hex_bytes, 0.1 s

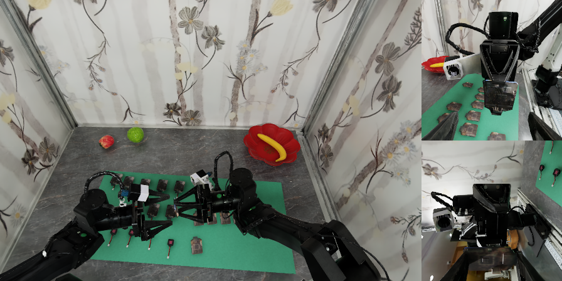R -63 632 313, -99 5 -16, 7 99 -9, 51. L -102 642 310, 97 7 21, 22 -11 -97, 83. Camera 874, 3 74 67, 100 -4 0

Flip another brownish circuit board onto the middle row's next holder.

8028038147FE80280892B7FB8008137F97FF7F51EF
